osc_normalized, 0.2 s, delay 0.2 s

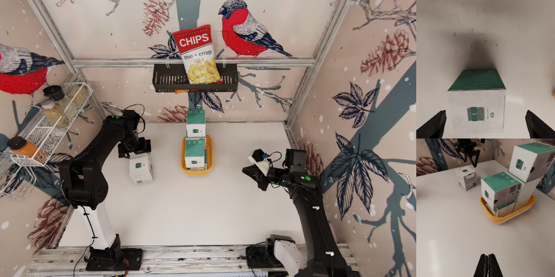R 250 -198 245, 45 78 -43, 87 -50 0, 0. L 403 266 143, 13 1 -99, 22 -97 2, 87. Camera -117 -47 874, 64 -1 -76, -2 -100 0

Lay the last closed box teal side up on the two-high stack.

[0.000, 0.000, 0.000, 0.000, 0.000, 0.000, 1.00, -0.005, 0.001, -0.012, -0.001, 0.011, -0.002, -0.99]
